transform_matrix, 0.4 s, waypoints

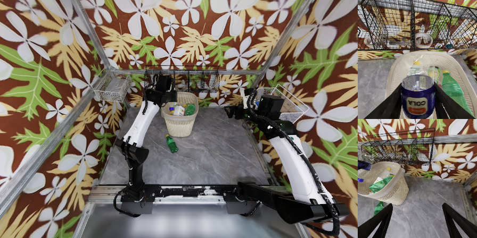R 377 -239 375, 85 31 -42, 28 -95 -12, 95. L 503 107 349, 77 -21 -60, -15 -98 16, 55. Camera -48 64 797, 63 0 -78, 0 -100 0
right matrix: 0.436 0.283 0.854 0.377 0.014 -0.951 0.308 -0.239 0.900 -0.122 -0.419 0.375; gripper: 0.095
left matrix: 0.620 -0.147 0.771 0.503 0.032 -0.977 -0.212 0.107 0.784 0.156 -0.600 0.349; gripper: 0.055

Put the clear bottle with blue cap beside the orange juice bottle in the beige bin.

right matrix: 0.437 0.283 0.854 0.376 0.015 -0.951 0.308 -0.239 0.900 -0.122 -0.420 0.374; gripper: 0.096
left matrix: 0.604 -0.168 0.779 0.507 0.034 -0.971 -0.236 0.102 0.796 0.169 -0.581 0.352; gripper: 0.014
